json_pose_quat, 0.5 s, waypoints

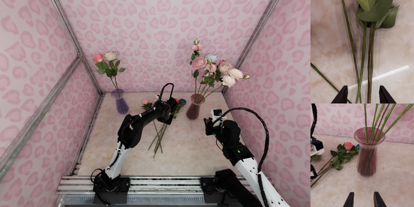R 293 -253 240, 91 16 -37, 17 -99 0, 25. L 389 -18 69, 22 -9 -97, -38 -92 0, 44. Camera -117 43 885, 64 1 -77, 0 -100 -2
{"right": {"position": [0.293, -0.253, 0.240], "rotation": [0.048, -0.825, -0.070, -0.558], "gripper": 0.025}, "left": {"position": [0.389, -0.018, 0.069], "rotation": [0.022, 0.974, -0.194, 0.116], "gripper": 0.044}}

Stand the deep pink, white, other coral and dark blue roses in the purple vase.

{"right": {"rotation": [0.047, -0.827, -0.071, -0.556], "gripper": 0.026}, "left": {"position": [0.389, -0.018, 0.039], "rotation": [0.019, 0.975, -0.192, 0.115], "gripper": 0.045}}
